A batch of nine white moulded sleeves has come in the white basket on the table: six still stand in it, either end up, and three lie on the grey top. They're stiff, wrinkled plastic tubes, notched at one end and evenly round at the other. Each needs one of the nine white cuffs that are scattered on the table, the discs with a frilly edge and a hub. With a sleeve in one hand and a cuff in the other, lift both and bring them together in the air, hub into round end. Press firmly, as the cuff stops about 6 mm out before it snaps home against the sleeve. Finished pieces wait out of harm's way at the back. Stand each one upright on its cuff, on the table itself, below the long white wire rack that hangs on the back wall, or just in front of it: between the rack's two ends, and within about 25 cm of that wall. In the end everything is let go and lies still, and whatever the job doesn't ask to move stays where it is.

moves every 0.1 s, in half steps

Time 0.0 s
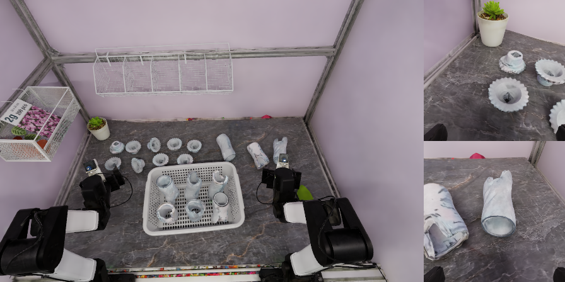C549 R569693377523541588597489480089 L391689372467532589593493537089

R507506496497508506500 L507502501494508506500
R513514490494516513500 L515502503490518510500
R520510491491528521500 L522490506487530521500
R528502493491538528500 L529470511488540527500
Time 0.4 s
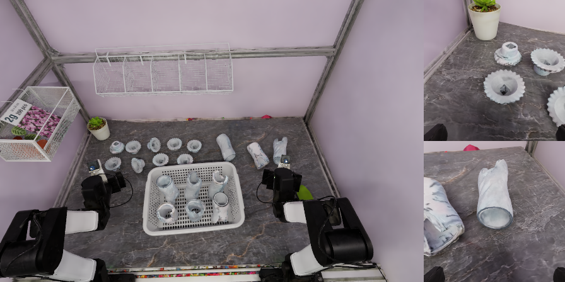C549 R570695376526546585596495474089 L394691371472537589595500530089

R531484498495544532500 L528450516491544533500
R533476497496546534500 L528442521494548533500
R531478494496546534500 L527444519492548534500
R533482493495548535500 L527450515490546535500
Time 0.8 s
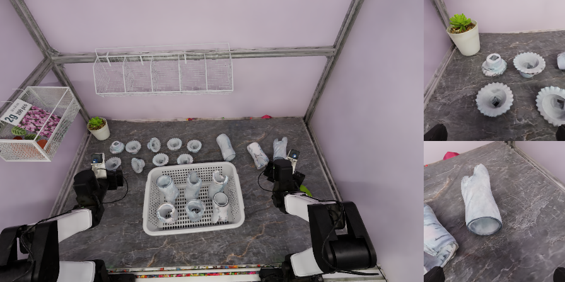C549 R573691378534551579589510455089 L396683374485536592598515510089

R532484491495546535500 L526452513488544536500
R531482489494546533500 L522452515488540536500
R529484490493544536500 L518456524484532537500
R527482494491540537500 L518460531480526537500
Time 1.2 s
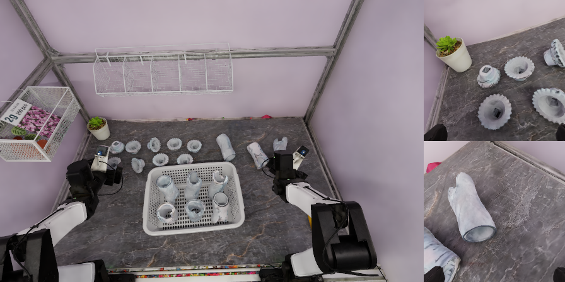C549 R576688379538559571575524439089 L399675377494540592595531492089

R523486501490536540500 L516466541475514533500
R518492504486530545500 L517478546472506527500
R511502507483524547500 L514510545467488514500
R508506507481520548500 L505530541465470504500
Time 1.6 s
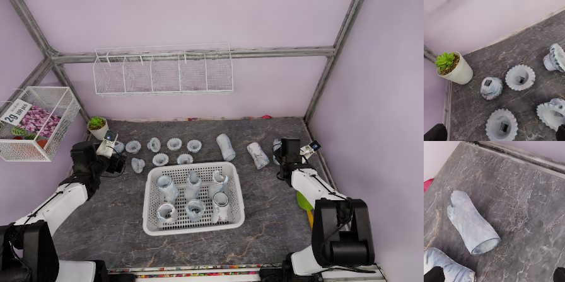C549 R580683383536568564558537428089 L403670386493549587590541485089

R500512509476506543500 L506544538465460495500
R494514513472494539500 L504544539466454489500
R488520519466480533500 L505542536471454485500
R484524521463468528500 L504538532473454481500
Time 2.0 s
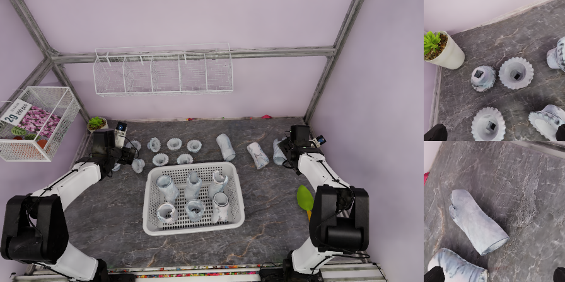C549 R581683388522579557551540424089 L406677394482563575594535493089

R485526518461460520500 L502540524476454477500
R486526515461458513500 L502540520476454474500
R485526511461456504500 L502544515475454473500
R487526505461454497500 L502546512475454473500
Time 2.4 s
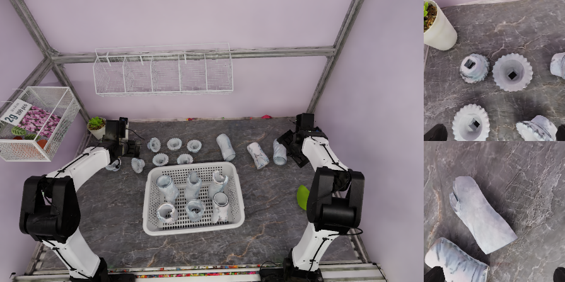C549 R581685394508588547562533429089 L407682399477574564597523509089

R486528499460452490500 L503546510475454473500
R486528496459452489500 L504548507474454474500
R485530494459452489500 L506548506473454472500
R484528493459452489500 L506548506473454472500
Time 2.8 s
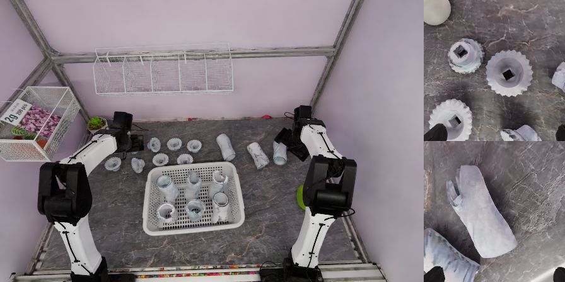C549 R580688398505594535577519439089 L408688403476583550596512527089

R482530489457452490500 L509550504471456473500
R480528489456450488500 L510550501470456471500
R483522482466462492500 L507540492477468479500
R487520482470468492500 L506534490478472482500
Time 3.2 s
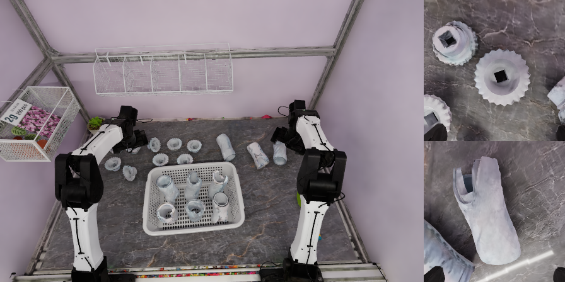C549 R578691402503597523588509454089 L410693407478590538591504542089

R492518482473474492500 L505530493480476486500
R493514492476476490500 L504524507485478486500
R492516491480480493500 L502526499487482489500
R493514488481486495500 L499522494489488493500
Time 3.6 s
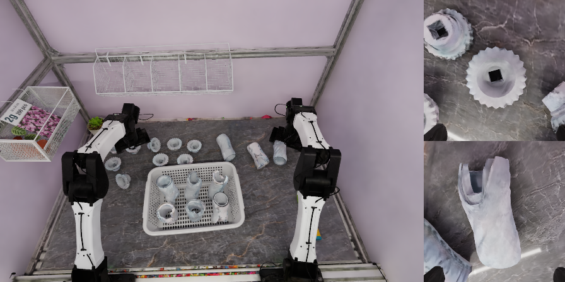C549 R577692403504598518592504462089 L411695409481593533587501549089

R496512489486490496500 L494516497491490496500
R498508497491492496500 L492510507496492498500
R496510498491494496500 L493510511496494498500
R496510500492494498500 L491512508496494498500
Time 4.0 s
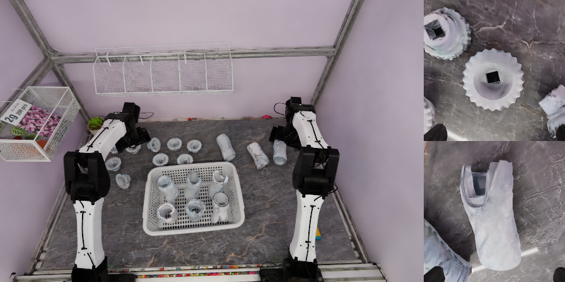C549 R577692405504598518593503463089 L412695411481593533586499551089

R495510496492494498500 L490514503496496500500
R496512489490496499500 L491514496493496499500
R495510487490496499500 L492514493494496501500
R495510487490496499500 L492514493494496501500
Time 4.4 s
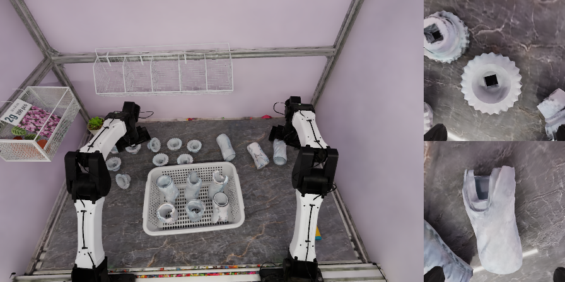C549 R577692406504598518593503464089 L411696412482593533586499551089

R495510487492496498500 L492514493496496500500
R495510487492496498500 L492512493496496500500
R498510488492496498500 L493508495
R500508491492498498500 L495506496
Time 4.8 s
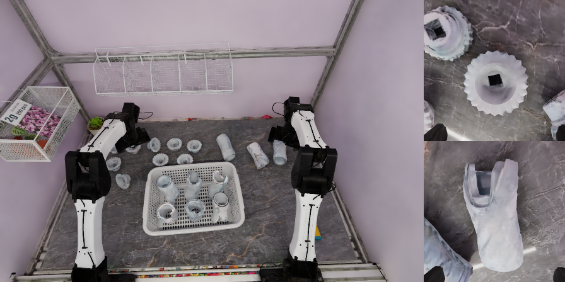C549 R577693405504599516594501465089 L410697411481593530585500552089

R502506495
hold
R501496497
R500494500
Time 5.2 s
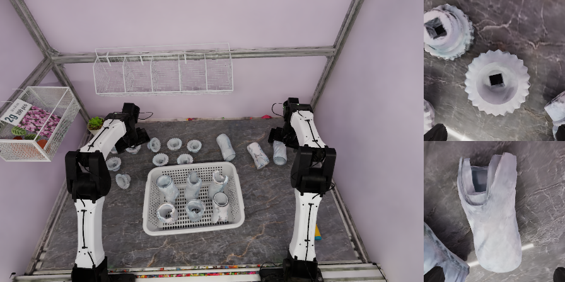C549 R577694404505599513594500465089 L410697411481593530585500553089

R500496500
R498496501
R498496501
R500496500
R500496500
R501496502
R501496502
R502496520513500499500 L498504508
R504496539524498498500 L497508515503500501500
R504520544524498498500 L487520526
R506534547521498497500 L478528533
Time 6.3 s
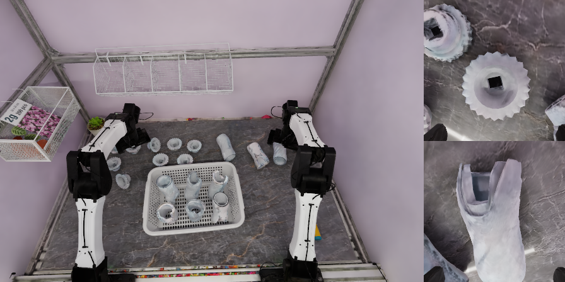C549 R577698406505598517594501466089 L410699412481594530585500553089

R505522541518498499500 L477522529
R504530528507498501500 L480518525
R504542516498498501500 L487510521
R503556505492498502500 L493508525
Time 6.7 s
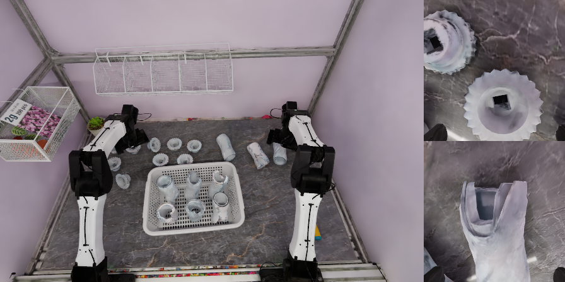C549 R577701409506598520594501466089 L407703414480594529584501554089

R504562502489500501500 L494508522
R504554502490500503500 L494508517
R504538507494500501500 L494510517
R505528509 L495512519
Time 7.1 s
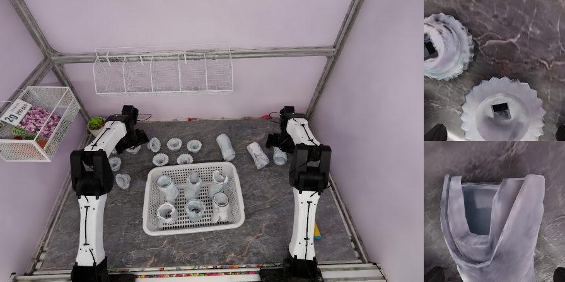C549 R577707408505599516594500467089 L406705415480594529584501554089

R502524508 L493514520502504499500
R503526505 L495514519
R505526504 L495510516
R505526504 L496508509
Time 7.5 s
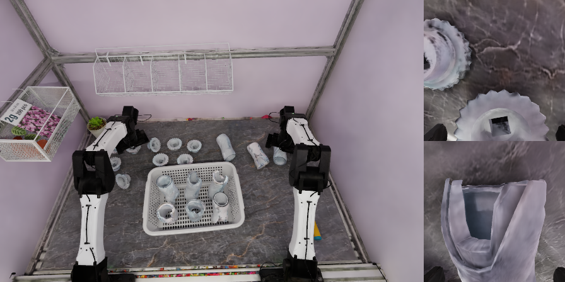C549 R577707409505599516594500467089 L405707417480593529584501554089

R504526502 L496508509
R503526501 L499506510
R503526501 L498506508
R503522501 L500504509
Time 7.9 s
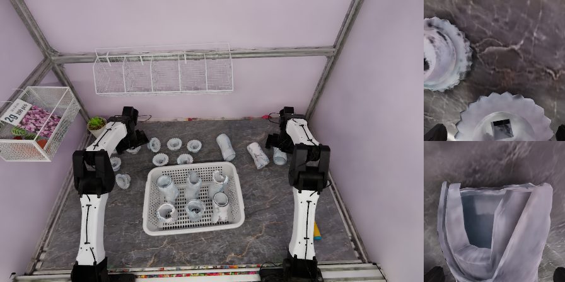C549 R577709409505599516594500467089 L405708417480594529584501554089

R502516499 L500502509
R500504500498500501460 L500502509502502499460
R498498501501500502460 L500502509502502499460
R498496501501500502460 L501502506501502497460
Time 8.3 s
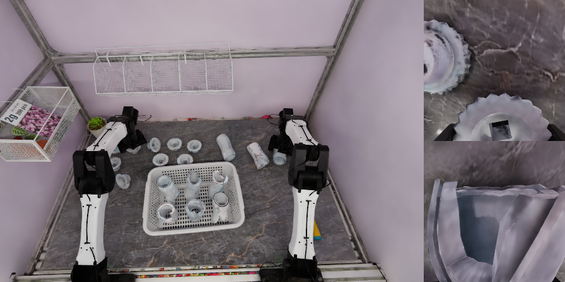C549 R577711409505599515594500467061 L405708418480593530584501554069

R498496501501500502460 L500502504499502498460
R498496501500500500460 L500500504499502498460
R498496501500500500460 L501502502499500498460
L502502495
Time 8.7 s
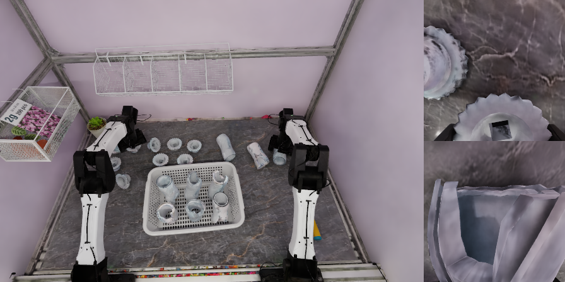C549 R577711409505599515594500467061 L405708419481593530585500553069

L502502495
R501496502 L502502495
R501496502 L502502495
R499496503 L502502495
L502502495
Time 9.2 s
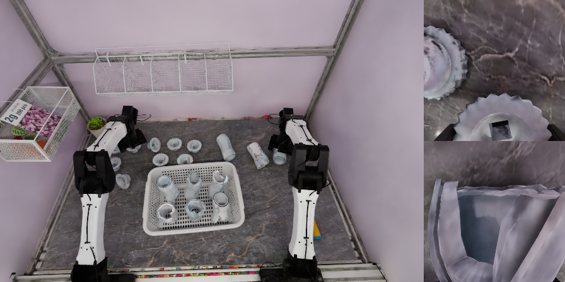C549 R577711409505599515594500467061 L405708419481593530585500553069

L502502495
L502502495
L502502495
L502502495
L502500495
L502502495
L500502496
R501488490495502503490 L503488489
R503476480490502503490 L505474484496500500490
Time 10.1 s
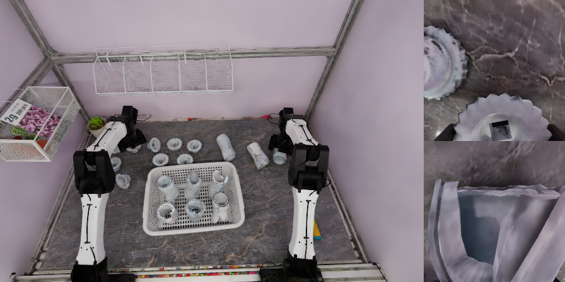C549 R577710409505599514594500467061 L405708419481593530585500553069

R498440485495510503490 L525444479500508500490
R494412490502516503490 L545414474505514502490
R477408488508526507490 L565404468512520500490
R462410485514530508490 L580394475521524500490
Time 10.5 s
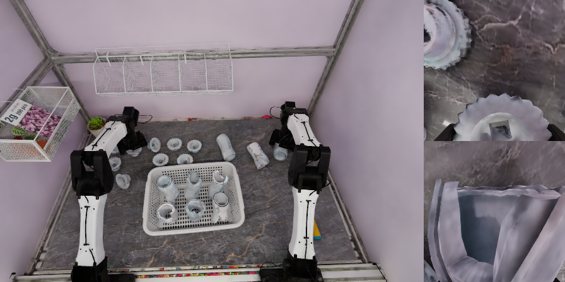C549 R577702409505599514592502460061 L409705411483595525587502550069

R452406481517534509490 L589396486528528500490
R439402477519534510490 L584404494530528499490
R434404473521536509490 L578414492528526500490
R436414468519536510490 L575420490525526500490
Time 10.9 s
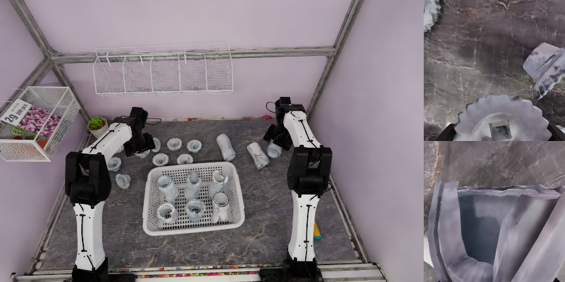C549 R567691405503598519584508447061 L422697403488595529592500538069

R455434477516530507490 L557428500525520500490
R458438482516530507490 L560426500525520495490
R456442479514532508490 L564424496526520492490
R446438469512534509490 L575422487525524491490
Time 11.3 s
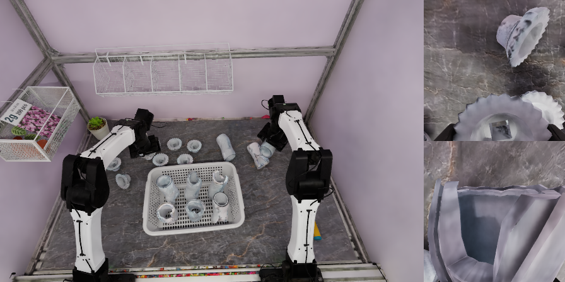C549 R559685401501598521576513436061 L430693398492595532595498530069

R454440476513528506490 L566426495525520491490
R453436474513528506490 L570422495524520486490
R453440469511532507490 L571424492525520483490
R446444462508534509490 L578422483523524480490
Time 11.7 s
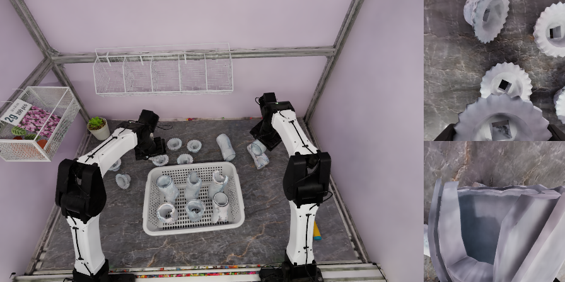C549 R550679399499597525567519428061 L440689392501594534597492521069

R457450465506528506490 L567426492522520483490
R453452467506528506490 L572420494525520479490
R451452466504532507490 L573422491526520476490
R443446464505536509490 L581418481526522474490
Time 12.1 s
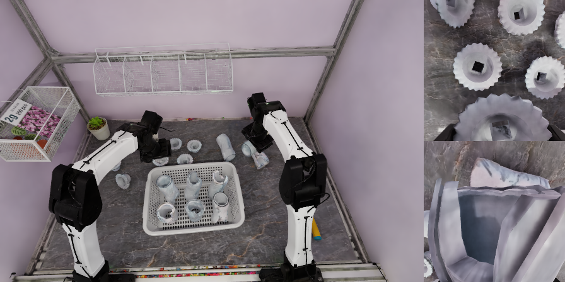C549 R540677394498597524557521420061 L448684387511593535598483513069

R430440466508538509490 L583414485530520467490
R427438468509538511490 L582410490531518462490
R432442469507540512490 L574414497530514460490
R433452471504540511490 L569414500529512458490
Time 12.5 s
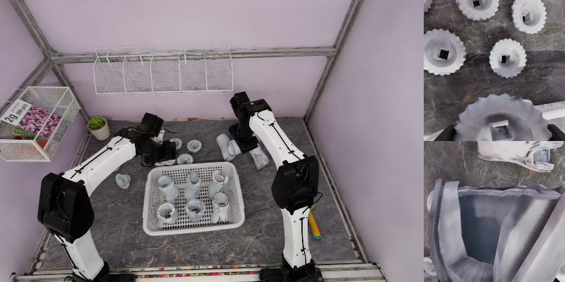C549 R525671390495597525543525413061 L458678381527589538595469504069

R431464472499538510490 L569416500528512456490
R432478474498536508490 L566416499527510455490
R428498479492534507490 L563412501531510453490
R430512478490532506490 L563408501532508452490
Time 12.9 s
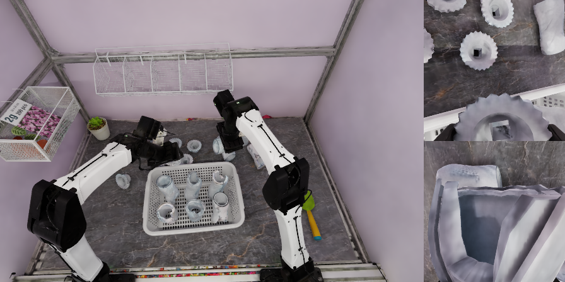C549 R511667388491596526528527408061 L464674377543582539589453500069

R436512484490528503490 L559408503533508453490
R446506489497518502490 L557402507536506450490
R456500495501508502490 L552400510539502443490
R479498496 L544400509542500440490
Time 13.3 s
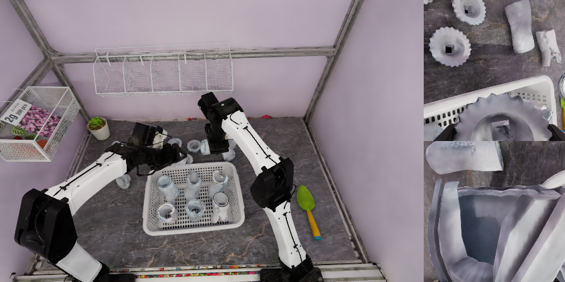C549 R501668387490596525521526406061 L469671374557570543578437498069

R496498498 L540394510542498437490
R503498498 L537386513546498435490
R506498499 L533380514547498432490
R506498499 L527378515548496434490
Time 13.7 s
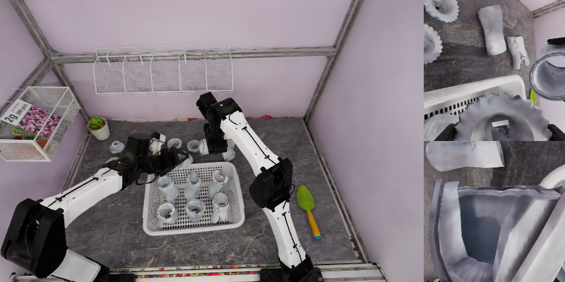C549 R500668387489596525520527406061 L472669371571551549560420495069

R506500499 L523374512549494433490
R506500499 L528384509547492437490
R504500500 L532396505546492439490
R504500500 L529398507542494453490
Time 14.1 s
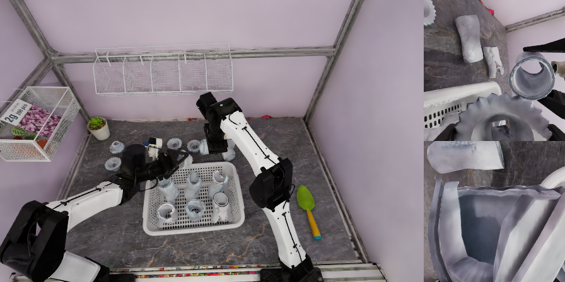C549 R501668387490596525520527406061 L474667371577530556541409492069

L526410506537498468490
L519426510531498478490
L515448506524498486490
L514464504520498491490
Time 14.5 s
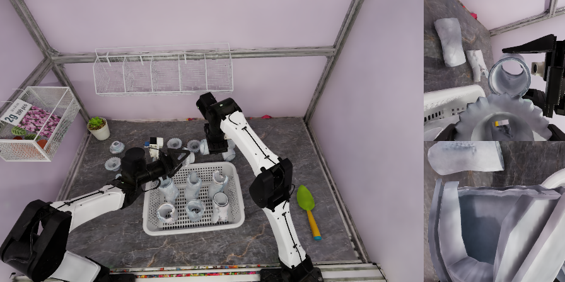C549 R501668387491596526520527406061 L477663370579521557534407488069

L513470502517500493490
L511470503517500493490
L513472502517500493490
L511468503517498493490
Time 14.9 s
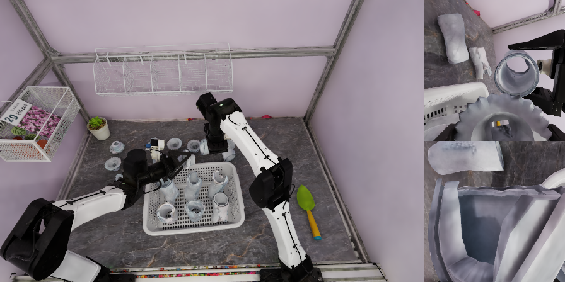C549 R501668387491596526520527406061 L477665370579523556534407489069

L512462505518498492490
L508456507520498491490
L508454509520498491490
L507456508521498493490
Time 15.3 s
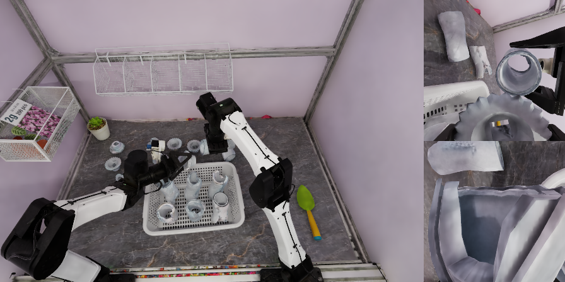C549 R501668387491596526520527406061 L478666369579523556534407489069

L507456508521498493490
L508458507519498494490
L506464506517500493490
L503472505513500495490
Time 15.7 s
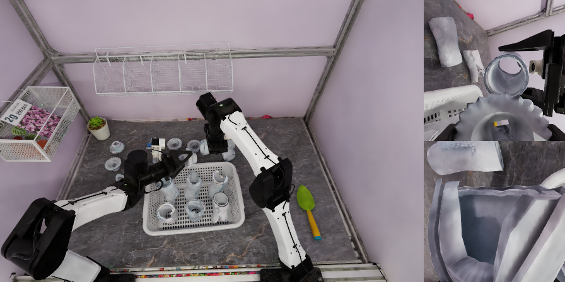C549 R501668387491596525520527406061 L479662370580518558532407484069

L500480504510500497490
L499490503
L498496501
hold
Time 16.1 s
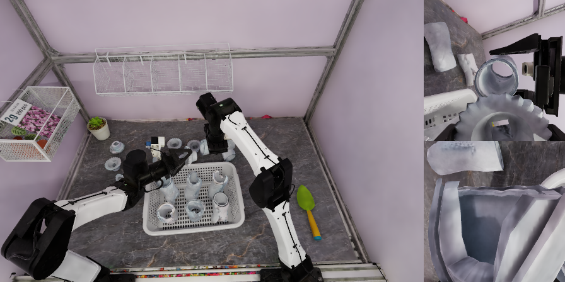C549 R501668387491596525520527406061 L479660370580514559531407481069

hold
hold
L502504508498502504490
L504508516496504505490
L508504530495502507490
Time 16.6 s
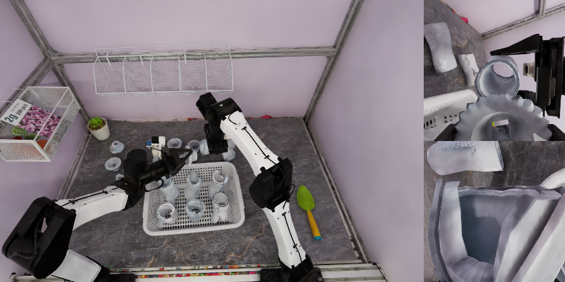C549 R501668387491596525520527406061 L479661372580515558532407481069

L508500539496502505490
L507498537496502505490
L503500530496502505490
L503502521496504505490
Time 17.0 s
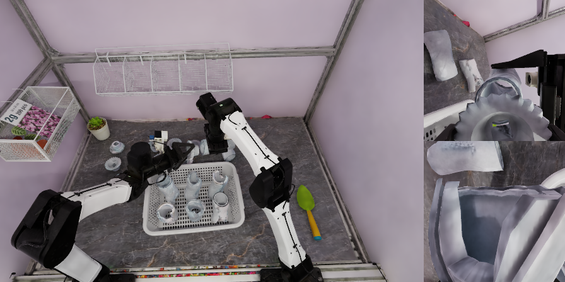C549 R501668387491596525520527406061 L481660377579517559533408481069

L505502518
L509502516498502501490
L512502514
L510500510
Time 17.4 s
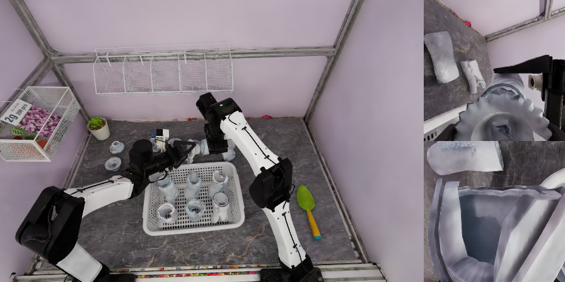C549 R501668387491596525520527406061 L481661379579518558534408482069

L510496510
L509494508
L510496506
L510496506
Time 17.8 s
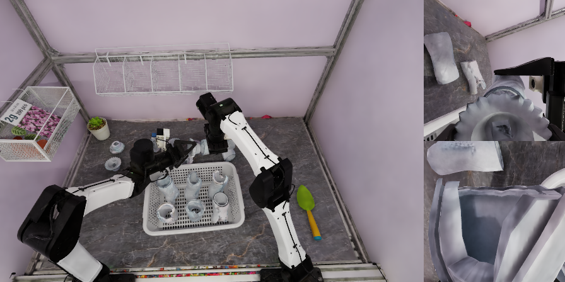C549 R501668387491596525520527406061 L482661379579518558534408482069

L509494504
L507494505
L507494505
L507494505
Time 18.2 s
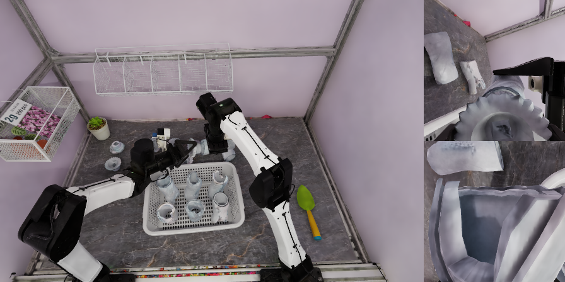C549 R501668387491596525520527406061 L482660380580518558534408481069

L505496504
hold
L500504500
L500506500
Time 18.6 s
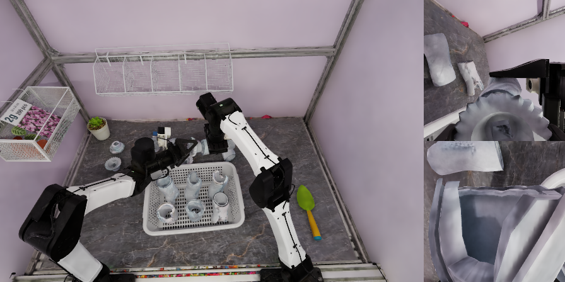C549 R501668387491596525520527406061 L483660380580517558534408481069

L500504500
hold
hold
hold
